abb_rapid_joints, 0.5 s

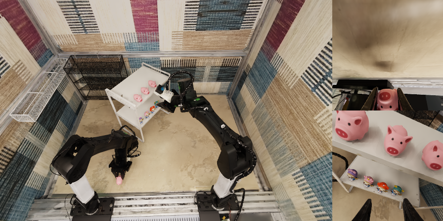R joints 23 98 93 -27 -31 -37, 425 -39 305, 47 75 -47, 88 -38 27, 46. L joints -35 102 57 -74 9 -21, 127 187 45, -50 15 -85, -21 -98 -5, 25. Camera -117 -60 898, 63 -1 -78, -3 -100 -1
T_ROB_R: MoveAbsJ [22.9,98.4,93.2,-27.5,-30.7,-36.6], vmax, fine, tool0;
T_ROB_R: g_MoveTo 45.7;
T_ROB_L: MoveAbsJ [-35.1,102.3,56.8,-74.1,8.5,-21.3], vmax, fine, tool0;
T_ROB_L: g_MoveTo 25.0;

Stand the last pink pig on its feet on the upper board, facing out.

T_ROB_R: MoveAbsJ [23.0,98.9,93.4,-26.2,-32.6,-37.0], vmax, fine, tool0;
T_ROB_R: g_MoveTo 44.5;
T_ROB_L: MoveAbsJ [-35.2,102.4,57.3,-75.8,8.8,-22.5], vmax, fine, tool0;
T_ROB_L: g_MoveTo 19.1;
